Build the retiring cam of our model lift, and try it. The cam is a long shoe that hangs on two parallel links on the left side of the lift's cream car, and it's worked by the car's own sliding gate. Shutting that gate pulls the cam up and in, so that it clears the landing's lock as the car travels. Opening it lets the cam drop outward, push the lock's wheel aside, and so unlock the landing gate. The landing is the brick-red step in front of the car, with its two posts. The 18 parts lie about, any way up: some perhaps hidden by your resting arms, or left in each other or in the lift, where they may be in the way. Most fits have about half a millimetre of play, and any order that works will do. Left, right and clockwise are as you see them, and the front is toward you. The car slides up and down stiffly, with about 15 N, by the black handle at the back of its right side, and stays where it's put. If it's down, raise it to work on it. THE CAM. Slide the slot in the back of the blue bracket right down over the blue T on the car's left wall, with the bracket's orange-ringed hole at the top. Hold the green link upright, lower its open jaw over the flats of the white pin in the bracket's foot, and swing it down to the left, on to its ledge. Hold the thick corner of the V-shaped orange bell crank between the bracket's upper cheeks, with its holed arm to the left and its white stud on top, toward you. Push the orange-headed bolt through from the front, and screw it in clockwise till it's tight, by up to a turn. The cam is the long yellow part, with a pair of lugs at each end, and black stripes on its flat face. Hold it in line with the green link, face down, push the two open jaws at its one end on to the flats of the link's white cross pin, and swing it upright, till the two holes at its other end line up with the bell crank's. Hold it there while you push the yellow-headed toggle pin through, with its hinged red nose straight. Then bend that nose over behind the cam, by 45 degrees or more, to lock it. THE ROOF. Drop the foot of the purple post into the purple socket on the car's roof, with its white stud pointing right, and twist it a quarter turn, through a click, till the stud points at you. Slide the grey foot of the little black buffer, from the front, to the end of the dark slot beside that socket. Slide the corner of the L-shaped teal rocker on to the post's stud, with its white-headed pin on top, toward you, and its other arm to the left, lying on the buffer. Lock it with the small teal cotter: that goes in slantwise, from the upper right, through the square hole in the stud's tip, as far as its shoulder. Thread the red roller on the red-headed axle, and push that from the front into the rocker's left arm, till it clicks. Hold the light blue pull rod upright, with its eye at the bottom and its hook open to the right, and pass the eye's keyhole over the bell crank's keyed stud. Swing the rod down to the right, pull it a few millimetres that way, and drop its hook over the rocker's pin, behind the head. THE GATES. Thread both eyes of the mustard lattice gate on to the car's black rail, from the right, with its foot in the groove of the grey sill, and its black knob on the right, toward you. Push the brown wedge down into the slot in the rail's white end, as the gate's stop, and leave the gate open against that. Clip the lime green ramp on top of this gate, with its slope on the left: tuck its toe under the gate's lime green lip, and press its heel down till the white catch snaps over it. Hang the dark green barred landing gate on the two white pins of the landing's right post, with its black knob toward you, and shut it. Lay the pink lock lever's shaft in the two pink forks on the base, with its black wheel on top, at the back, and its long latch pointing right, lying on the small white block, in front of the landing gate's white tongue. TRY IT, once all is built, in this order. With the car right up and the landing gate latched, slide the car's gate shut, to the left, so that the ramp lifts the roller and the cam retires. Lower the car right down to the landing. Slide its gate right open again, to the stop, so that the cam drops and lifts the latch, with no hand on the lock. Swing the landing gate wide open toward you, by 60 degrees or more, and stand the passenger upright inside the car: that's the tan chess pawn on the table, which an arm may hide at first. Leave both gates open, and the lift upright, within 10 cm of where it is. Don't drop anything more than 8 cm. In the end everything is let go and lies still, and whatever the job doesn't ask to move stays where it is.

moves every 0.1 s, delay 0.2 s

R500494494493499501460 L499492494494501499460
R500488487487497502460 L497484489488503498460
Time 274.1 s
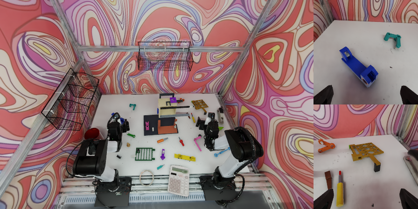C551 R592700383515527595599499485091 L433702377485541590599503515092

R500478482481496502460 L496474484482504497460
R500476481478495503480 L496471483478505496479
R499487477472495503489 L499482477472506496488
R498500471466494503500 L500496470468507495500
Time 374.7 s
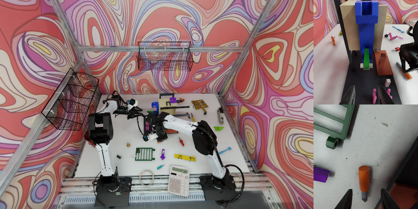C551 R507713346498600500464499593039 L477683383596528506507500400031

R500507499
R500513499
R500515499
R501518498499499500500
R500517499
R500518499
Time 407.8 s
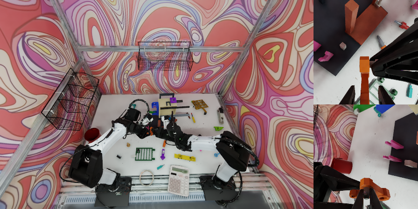C551 R494690353423539550555580522008 L488694348555582518565473429031

hold
hold
hold
L500500500499500501468
L500500500499500501468
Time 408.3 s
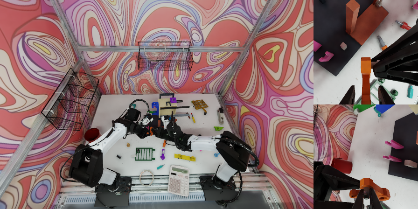C551 R494690353423539550555580522008 L488694349554582518565473429031

L500499500500500500487
L500499500500500500490
L499499500500500500491
L499499500500500500490
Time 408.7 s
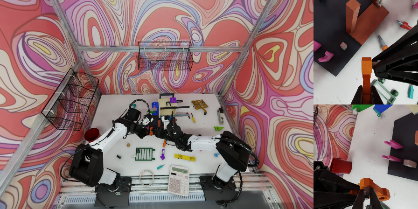C551 R494690353423540550556580521008 L488694349554582518565473429010

L499499500
L500499500
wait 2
R500500500500500500514
R500500500500500500512
R500500500500500500509
L500498501
L501498502
L501497502
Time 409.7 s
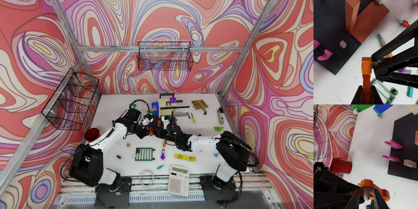C551 R494690353423540550555580521019 L488695348554583517565472429010

L501497502
L501498502
L501498502
L501498502
L501498502
L501498502
L501498502
L501498502
L501498501
L501498501
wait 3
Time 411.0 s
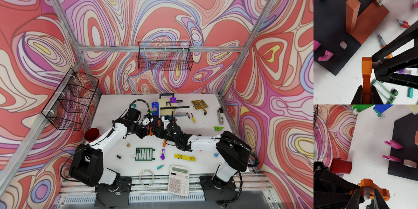C551 R494690353423540550555580521019 L488694349554582518565473429010

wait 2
R506497496
R511494492
R516492489
R516493490
R515497492
R512503494
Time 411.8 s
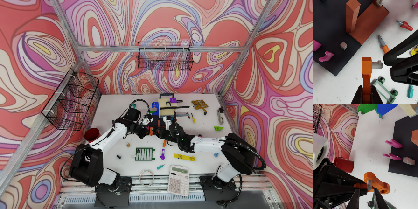C551 R498686350422537551554581523019 L488694349554582518565473429010

R511505494499500497500
R510505494
R510504495
R509502495
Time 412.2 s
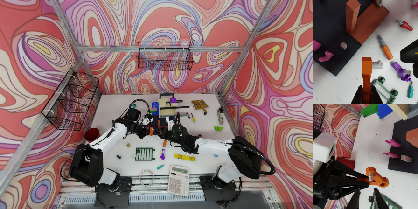C551 R501685349423538551554581523019 L488694349554582518565473429010

R509502495
R507503496
R505505498
R504507499
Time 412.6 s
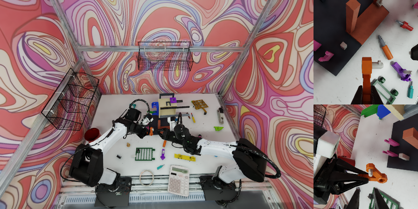C551 R503683347423537551554581523019 L488694349554582518565473429010

R503507500
R503507499
R502506499
R502505499
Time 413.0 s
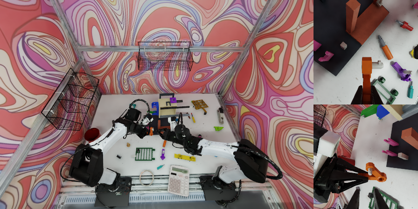C551 R503684347423538551555581523019 L488694349554582518565473429010

R501504500
R501502500
hold
hold
